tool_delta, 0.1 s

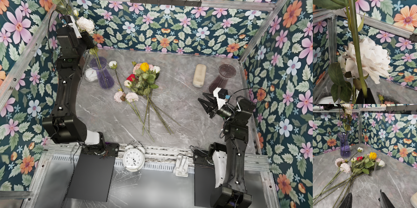R 225 668 384, -73 11 67, 68 0 74, 35. L -330 543 651, -5 24 97, 96 -24 11, 4. Camera 946, 1 89 46, 100 -1 0

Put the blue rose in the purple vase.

R500500500500500500499 L480488512497504499496
